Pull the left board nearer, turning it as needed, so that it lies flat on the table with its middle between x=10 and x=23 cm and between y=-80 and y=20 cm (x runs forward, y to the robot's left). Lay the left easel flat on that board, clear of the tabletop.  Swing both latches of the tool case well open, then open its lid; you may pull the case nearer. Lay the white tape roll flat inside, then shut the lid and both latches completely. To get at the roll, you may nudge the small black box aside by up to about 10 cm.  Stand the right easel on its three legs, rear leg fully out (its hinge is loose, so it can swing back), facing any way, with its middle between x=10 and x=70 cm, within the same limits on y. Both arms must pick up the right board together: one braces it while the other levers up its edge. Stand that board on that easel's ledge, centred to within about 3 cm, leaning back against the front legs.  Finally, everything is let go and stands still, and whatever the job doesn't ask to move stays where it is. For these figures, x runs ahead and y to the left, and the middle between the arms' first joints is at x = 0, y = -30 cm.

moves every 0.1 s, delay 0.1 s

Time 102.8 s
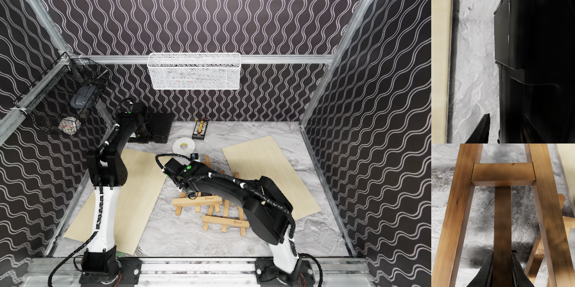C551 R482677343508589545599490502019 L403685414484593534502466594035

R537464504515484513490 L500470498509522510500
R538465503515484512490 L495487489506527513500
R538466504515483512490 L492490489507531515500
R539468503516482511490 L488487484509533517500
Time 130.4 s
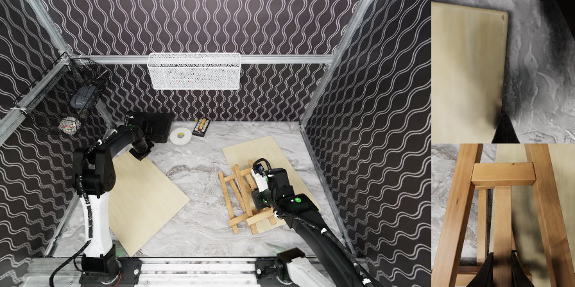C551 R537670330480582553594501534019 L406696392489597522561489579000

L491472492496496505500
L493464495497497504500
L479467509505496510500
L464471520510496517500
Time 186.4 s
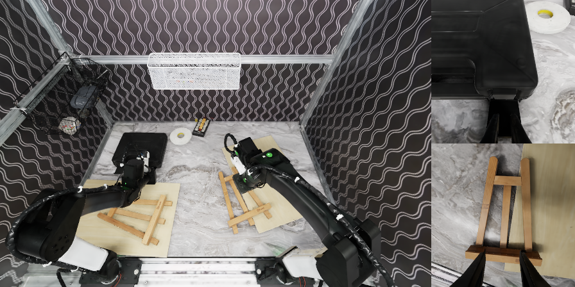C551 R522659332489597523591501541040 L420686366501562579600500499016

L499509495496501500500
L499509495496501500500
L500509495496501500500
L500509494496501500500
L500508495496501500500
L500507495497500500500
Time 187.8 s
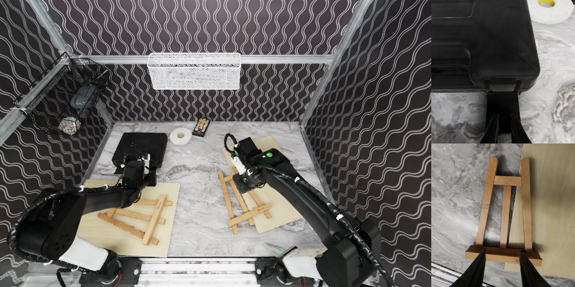C551 R522659332489597523591501541040 L420689365502565576600500498016

L499498501
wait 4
L499484502
L500470503502499500500
L501459504512499500540
L502450509523499499540
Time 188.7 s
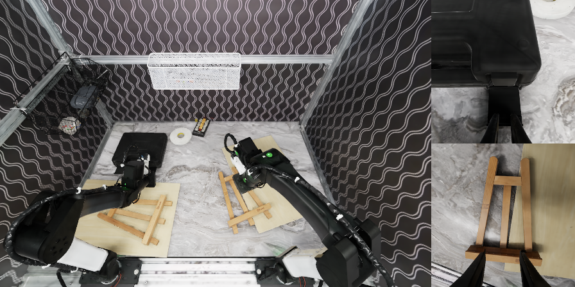C551 R522659332489597523591501541040 L420688363501567575600500498025

L503459511522500499540
L502469511517499500538
L503471514514500500530
L503473513512500500511
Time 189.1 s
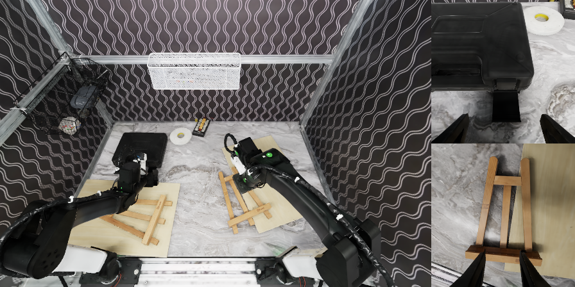C551 R522659332489597523591501541040 L419683363502559581600500498087

L503476511511500500500
L502477510510499500500
L502480509509499500500
L501485506506499500500
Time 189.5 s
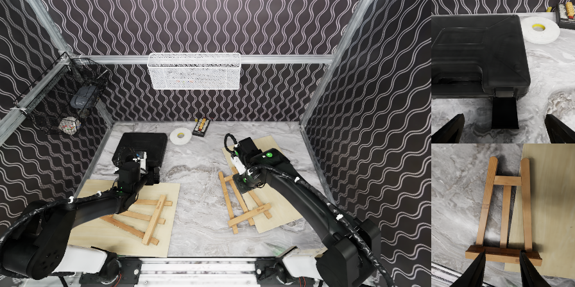C551 R522659332489597523591501541040 L420680364502554584600500498092

L500491504504500500500
L500496502
hold
hold
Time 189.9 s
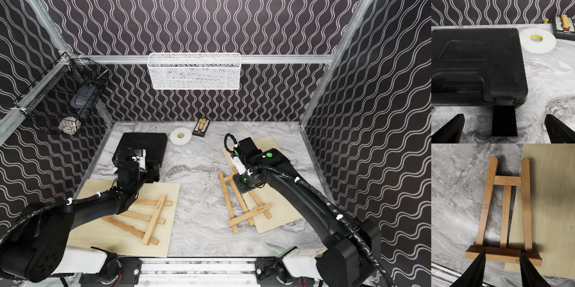C551 R522659332489597523591501541040 L420676366501550587600500498092

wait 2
L501504509500501499500
L502507519501501499500
L503511523
L502514524
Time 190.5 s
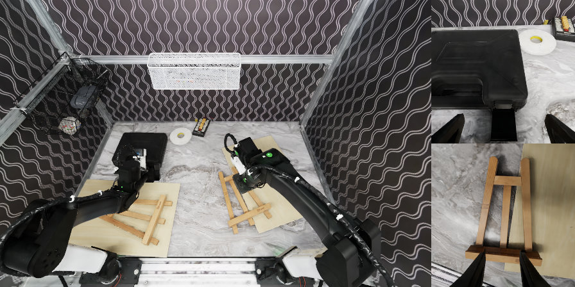C551 R522659332489597523591501541040 L421677368501549587600500498092

L501510521
L501506521501501499500
L501505520
L501507519499501499500
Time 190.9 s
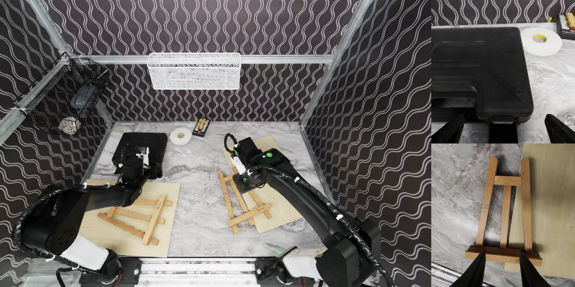C551 R522659332489597523591501541040 L421681373501549587600501498092

L501508513
L501507508
L500507504
L500507503
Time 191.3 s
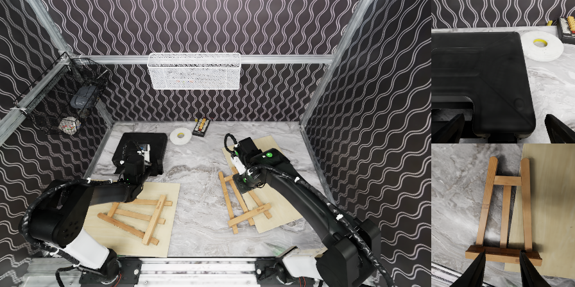C551 R522659332489597523591501541040 L421681377502549587600500498092

L500507503498501500467
L500507503498501500467
L500506502498500500481
L499506501498500500487
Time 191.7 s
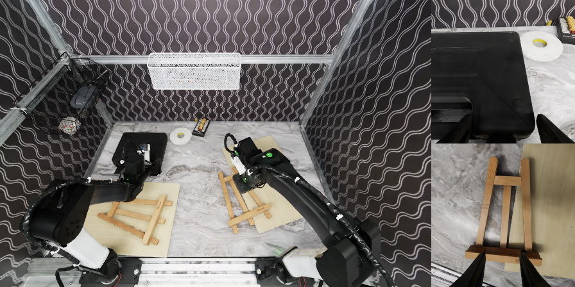C551 R522659332489597523591501541040 L421681377502549587600500498074

L499506500498500500487
L500506499498500500487
L500506499
L500506498
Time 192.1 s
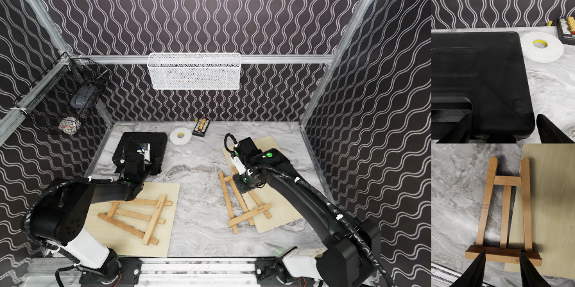C551 R522659332489597523591501541040 L421681378502549587600500498074

L499515489489500501490
L497524481480500502490
L497518480476500502490
L497512478474501502490
